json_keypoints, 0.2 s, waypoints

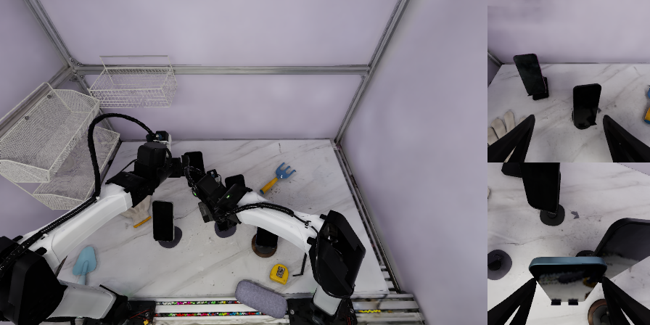R 302 7 133, 53 15 -84, 36 -93 7, 92. L 431 176 218, 83 -5 -55, -4 -100 2, 92. Camera -57 -62 795, 64 -1 -77, -1 -100 1
{"right": {"points": [238.7, -10.5, 234.1, 281.6, 59.0, 129.8, 322.0, -45.1, 137.2]}, "left": {"points": [330.8, 181.3, 284.0, 428.5, 119.9, 219.1, 433.1, 231.8, 216.9]}}

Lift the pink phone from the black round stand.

{"right": {"points": [232.3, -23.9, 285.4, 276.7, 49.9, 184.6, 310.7, -57.3, 183.9]}, "left": {"points": [333.0, 167.5, 274.1, 440.1, 115.2, 216.3, 433.6, 227.5, 212.3]}}
